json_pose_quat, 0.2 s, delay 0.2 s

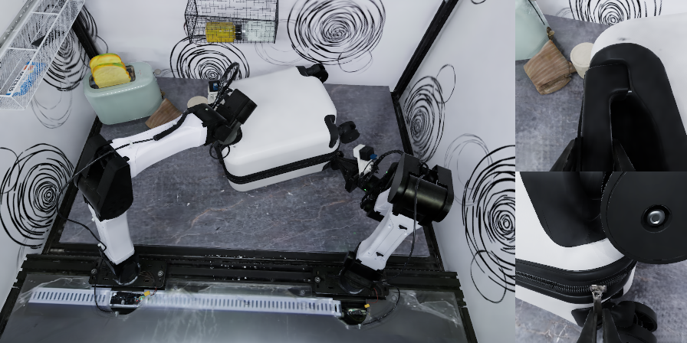R 343 -294 100, 74 65 -15, 65 -75 -5, 7. L 404 87 198, 72 24 -65, 27 -96 -6, 30. Camera -176 -43 894, 51 0 -86, 3 -100 2
{"right": {"position": [0.343, -0.294, 0.100], "rotation": [0.247, -0.716, -0.248, -0.604], "gripper": 0.007}, "left": {"position": [0.404, 0.087, 0.198], "rotation": [0.085, -0.901, -0.110, -0.410], "gripper": 0.030}}

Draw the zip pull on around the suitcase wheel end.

{"right": {"position": [0.325, -0.270, 0.104], "rotation": [0.242, -0.697, -0.279, -0.615], "gripper": 0.002}, "left": {"position": [0.434, 0.081, 0.195], "rotation": [0.027, -0.912, -0.051, -0.405], "gripper": 0.025}}
